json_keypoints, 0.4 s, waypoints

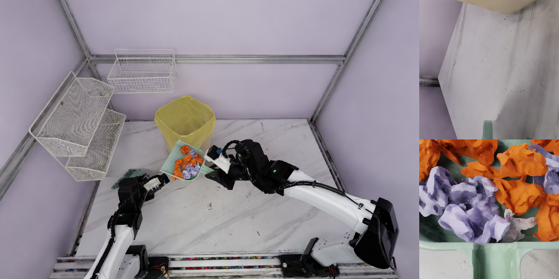R 251 51 248, 30 78 -54, 93 -36 -1, 24. L 300 309 131, 89 0 -46, -42 -40 -82, 8. Camera -128 71 893, 63 -2 -77, -2 -100 1
{"right": {"points": [215.4, -42.8, 313.4, 230.1, 59.3, 248.2, 271.5, 43.5, 247.8]}, "left": {"points": [193.3, 309.0, 186.4, 294.0, 303.7, 119.9, 305.7, 314.7, 142.6]}}

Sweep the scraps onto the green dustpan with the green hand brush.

{"right": {"points": [249.2, -27.5, 360.5, 283.8, 75.3, 308.2, 302.0, 67.2, 308.1]}, "left": {"points": [194.1, 311.2, 193.2, 298.3, 310.2, 132.9, 306.1, 317.8, 149.6]}}
